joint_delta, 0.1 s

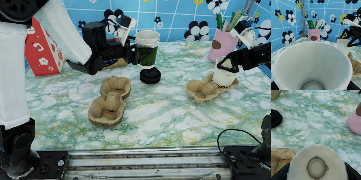R joints -19 68 34 -18 -34 -34, 305 -313 121, 67 36 -65, 45 -89 -2, 88. L joints -28 114 46 67 40 0, 371 -14 160, 37 -93 -2, -93 -37 2, 82. Camera -183 27 427, 75 0 -66, -2 -100 -1

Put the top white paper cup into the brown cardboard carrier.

R500521481557498510499 L500500500500500500496
